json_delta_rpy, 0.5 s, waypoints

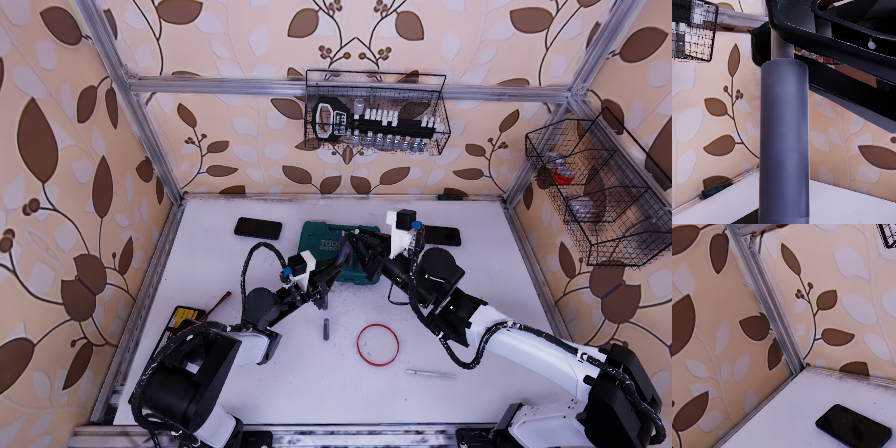R 332 26 333, 70 71 5, 66 -63 -40, 21. L 313 64 255, 51 -82 26, -85 -53 1, 12. Camera -107 92 909, 63 -3 -77, -2 -100 3

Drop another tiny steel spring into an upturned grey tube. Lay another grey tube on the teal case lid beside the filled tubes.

{"right": {"position": {"x": -16.9, "y": -17.5, "z": -27.5}, "rotation": {"roll": -3.3, "pitch": 12.0, "yaw": -4.0}, "grip": 0.31}, "left": {"position": {"x": 43.0, "y": -1.9, "z": -38.1}, "rotation": {"roll": 8.1, "pitch": 11.6, "yaw": 10.5}, "grip": 0.00}}
